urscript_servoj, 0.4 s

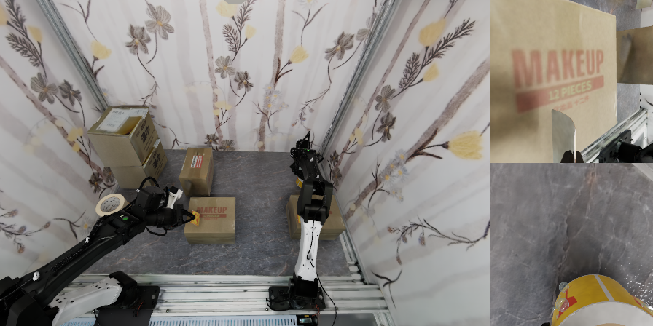R joints -8 137 122 -55 14 41, 539 -413 68, 29 -28 -92, -77 -63 -5, 19. L joints -26 62 43 -26 31 -48, 233 93 178, 31 -73 -61, -3 -65 76, 0. Camera -111 -86 883, 67 -2 -75, 0 -100 3
servoj([-0.1382, 2.3991, 2.1359, -0.9606, 0.2389, 0.7206]) # right
rq_move(204) # right
servoj([-0.4468, 1.0845, 0.7582, -0.4472, 0.5428, -0.8315]) # left
rq_move(254) # left

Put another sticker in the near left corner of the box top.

servoj([-0.1414, 2.4223, 2.1185, -0.9632, 0.2632, 0.7215]) # right
rq_move(255) # right
servoj([-0.4390, 1.0809, 0.7261, -0.4478, 0.5662, -0.8481]) # left
rq_move(255) # left
